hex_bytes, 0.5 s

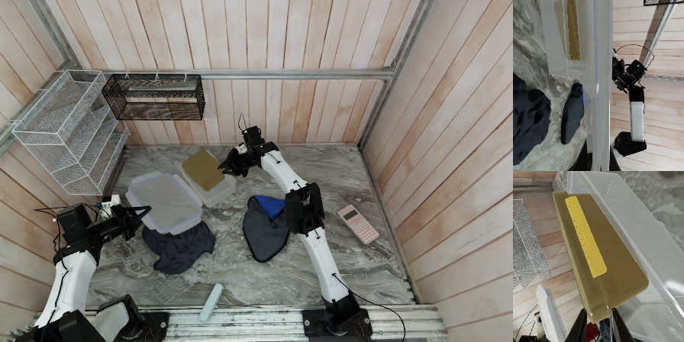R -134 765 627, -82 56 8, 54 82 -21, 20. L -341 687 399, 67 25 69, 17 -97 19, 8. Camera 890, 0 78 63, 100 0 0

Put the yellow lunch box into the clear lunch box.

80A88585A7F87FA805FFF800800800800800800FFF
